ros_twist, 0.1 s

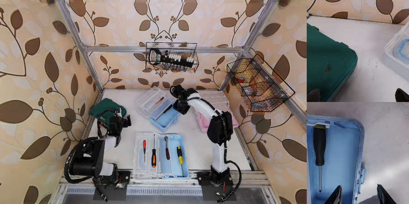R 410 -125 124, 23 -4 -97, -56 -82 -10, 43. L 374 292 95, 91 -1 -41, 3 -100 9, 93. Camera -130 60 882, 64 1 -77, 1 -100 0

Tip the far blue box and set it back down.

right_twist: {linear: {x: 0.004, y: 0.019, z: -0.001}, angular: {x: 0.01, y: 0.00, z: -0.20}}
right_gripper: {position: 0.044}
left_twist: {linear: {x: 0.000, y: 0.000, z: 0.000}, angular: {x: 0.00, y: 0.00, z: 0.00}}
left_gripper: {position: 0.093}
